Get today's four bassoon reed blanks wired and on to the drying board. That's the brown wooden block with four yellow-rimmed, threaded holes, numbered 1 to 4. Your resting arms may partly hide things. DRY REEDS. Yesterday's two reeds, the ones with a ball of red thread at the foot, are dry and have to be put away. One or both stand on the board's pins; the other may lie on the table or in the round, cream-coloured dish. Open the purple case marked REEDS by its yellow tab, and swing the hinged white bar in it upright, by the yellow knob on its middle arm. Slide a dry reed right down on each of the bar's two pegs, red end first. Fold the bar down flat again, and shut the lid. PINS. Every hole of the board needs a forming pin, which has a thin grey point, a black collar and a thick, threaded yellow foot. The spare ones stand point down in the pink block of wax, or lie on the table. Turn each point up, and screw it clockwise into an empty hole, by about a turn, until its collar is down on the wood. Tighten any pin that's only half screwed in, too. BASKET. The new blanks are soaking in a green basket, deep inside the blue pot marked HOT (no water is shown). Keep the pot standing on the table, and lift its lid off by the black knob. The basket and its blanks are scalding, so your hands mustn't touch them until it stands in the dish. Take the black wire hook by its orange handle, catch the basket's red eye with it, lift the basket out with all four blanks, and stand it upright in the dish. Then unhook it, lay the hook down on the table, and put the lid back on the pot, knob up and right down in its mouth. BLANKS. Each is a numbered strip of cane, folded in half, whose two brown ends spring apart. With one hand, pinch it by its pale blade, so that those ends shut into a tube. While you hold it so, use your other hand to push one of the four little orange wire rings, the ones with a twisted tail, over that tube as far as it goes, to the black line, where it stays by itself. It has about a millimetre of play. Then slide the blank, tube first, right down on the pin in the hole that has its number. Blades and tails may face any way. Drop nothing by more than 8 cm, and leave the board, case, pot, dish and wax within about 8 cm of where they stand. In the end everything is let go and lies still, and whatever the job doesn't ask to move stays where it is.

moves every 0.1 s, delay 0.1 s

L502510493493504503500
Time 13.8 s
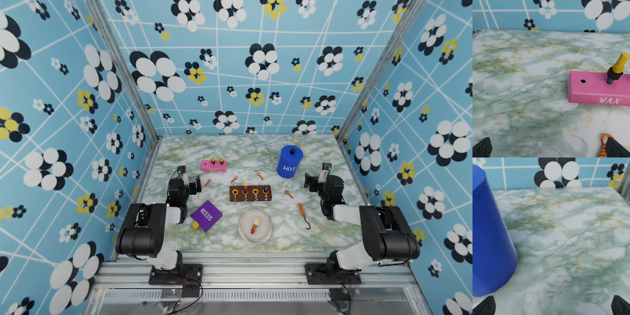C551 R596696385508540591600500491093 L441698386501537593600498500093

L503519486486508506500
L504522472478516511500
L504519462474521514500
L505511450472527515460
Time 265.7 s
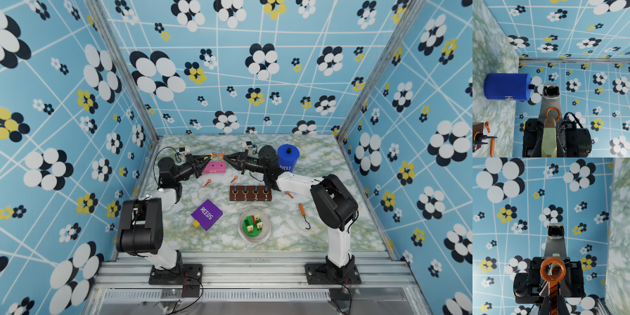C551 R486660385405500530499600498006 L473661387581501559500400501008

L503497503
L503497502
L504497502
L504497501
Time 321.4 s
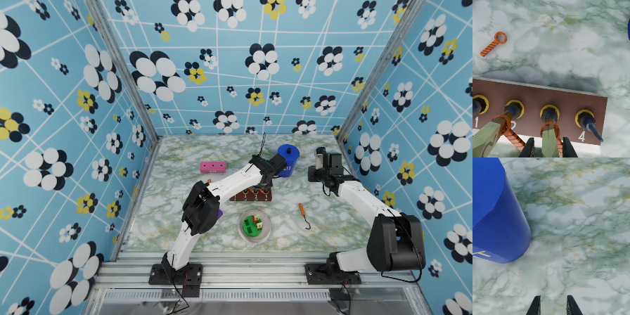C551 R589687385501571570600500499021 L522692371495592539599500512024

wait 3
L500500500
R499501499 L499499498499500501500
R499502499 L498497496
R489505493496493498500 L498490493
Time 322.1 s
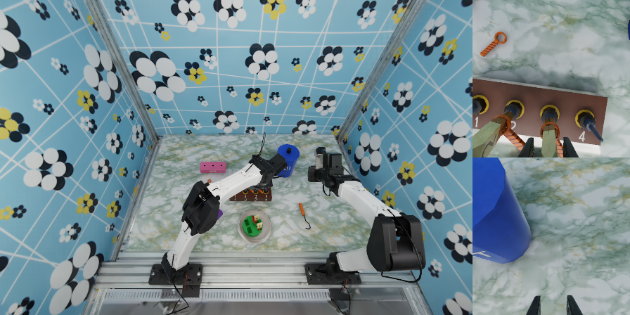C551 R589687385501571570600500499021 L522692371495592539599500512024

R480508488493486497500 L498483490499500501500
R458511475489473494500 L502471490500503499500
R440512465485461492500 L506461491501506497500
R427510452483451491500 L508456502504515493500
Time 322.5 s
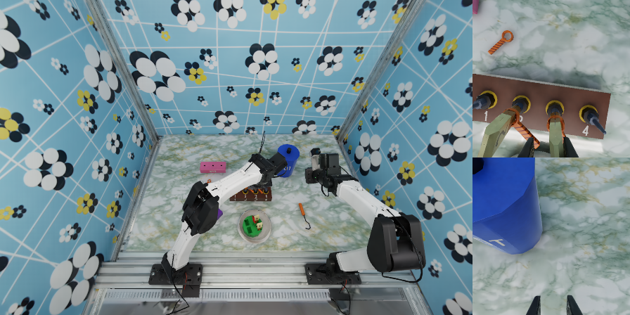C551 R582688382493575566599497513021 L521689370494592538599502511024

R424507443483445491500 L507452512506523491500
R428506433484443491506 L493460532508532491500
R432507425484441491506 L481470550511537492500
R440506420486441492500 L466498557511539498500
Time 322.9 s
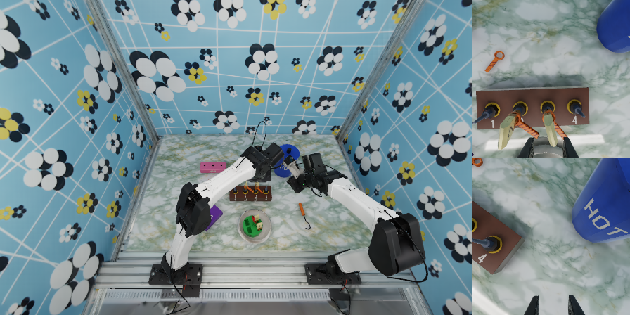C551 R557688369470583546578493563025 L520678374508591541600495491024

R445505418487440492500 L462519555511541503500
R453507418489441493500 L465540539509542504500
R458509419491441493500 L469550528507541504500
R468515427493446492500 L476549513505537501500
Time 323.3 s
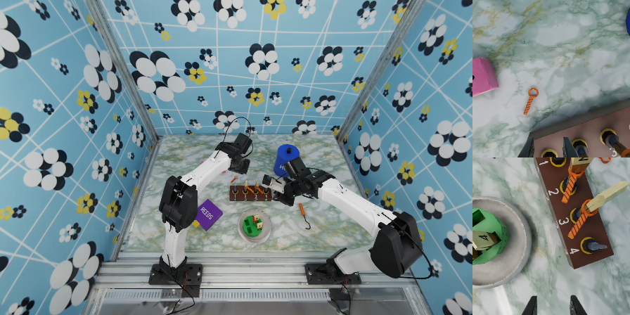C551 R538687349457588519528493596027 L501690389515591538592500462024

R474517435494451492500 L484543507504532499500
R484516452495464494500 L494531501503524497500
R490513465495475495500 L499524498501517497500
R498509477495486496500 L504513500502511497500
